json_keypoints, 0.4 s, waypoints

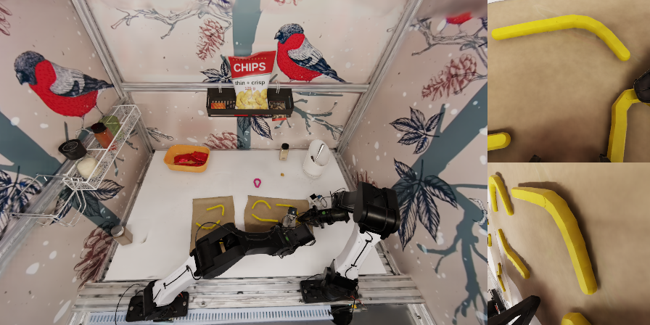R 274 -274 20, 17 80 -57, -12 -56 -82, 0. L 245 -201 16, 67 -26 -70, -37 -93 -1, 33. Camera -112 35 858, 67 -7 -74, -8 -100 2
{"right": {"points": [253.5, -370.3, 88.4, 275.7, -268.3, 28.4, 273.3, -279.4, 11.9]}, "left": {"points": [165.2, -170.4, 99.6, 235.7, -226.0, 15.7, 255.0, -176.8, 16.0]}}

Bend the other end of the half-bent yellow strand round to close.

{"right": {"points": [253.4, -370.3, 88.4, 275.5, -268.3, 28.4, 273.1, -279.4, 11.9]}, "left": {"points": [165.9, -171.7, 100.5, 236.0, -228.3, 17.0, 255.3, -179.7, 16.6]}}
